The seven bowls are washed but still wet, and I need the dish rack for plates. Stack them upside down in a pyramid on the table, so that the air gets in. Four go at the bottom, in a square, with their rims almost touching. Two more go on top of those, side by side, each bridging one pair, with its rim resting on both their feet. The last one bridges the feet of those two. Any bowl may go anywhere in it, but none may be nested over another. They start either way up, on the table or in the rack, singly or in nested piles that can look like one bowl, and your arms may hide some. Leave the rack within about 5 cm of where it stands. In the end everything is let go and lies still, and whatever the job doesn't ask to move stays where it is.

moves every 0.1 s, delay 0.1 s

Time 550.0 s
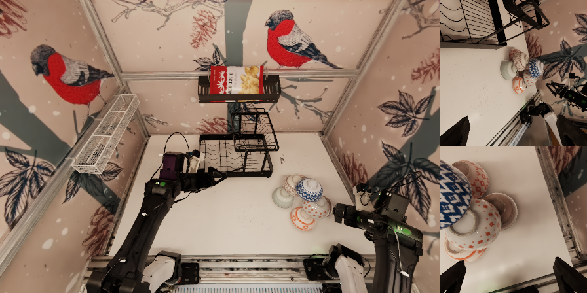C549 R619672322512583554598499479091 L495650344580548537557420481091

hold
hold
hold
hold
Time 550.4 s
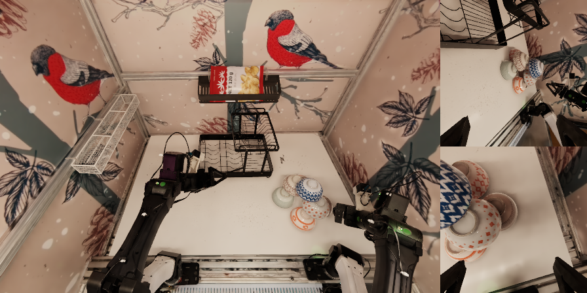C549 R619672322512583554598499479091 L495650344580548537557420481091

hold
hold
hold
hold
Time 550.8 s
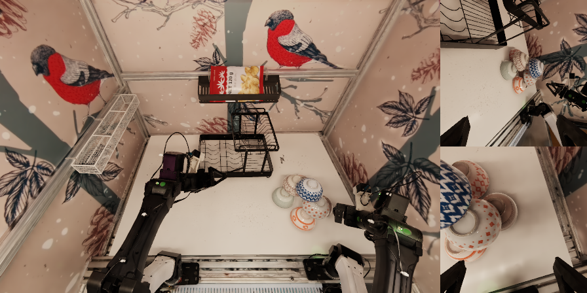C549 R619672322512583554598499479091 L495650344580548537557420481091

hold
hold
hold
hold
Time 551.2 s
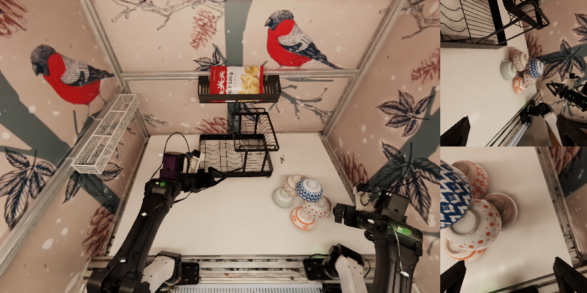C549 R619672322512583554598499479091 L495650344580548537557420481091

done
